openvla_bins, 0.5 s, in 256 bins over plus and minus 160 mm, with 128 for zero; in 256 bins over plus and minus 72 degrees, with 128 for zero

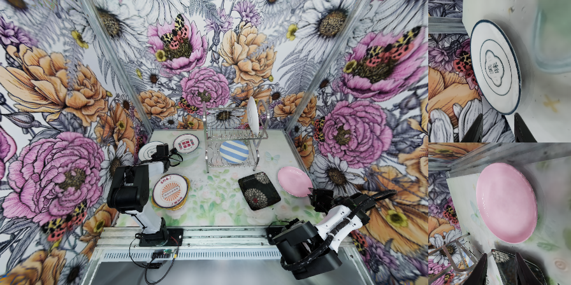R 485 250 661, 5 -7 100, -7 99 7, 31. L -369 99 862, -56 -7 83, 39 86 33, 34. Camera 796, 0 -65 -76

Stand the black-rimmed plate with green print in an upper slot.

128 128 128 128 128 128 84 123 143 157 128 128 128 95
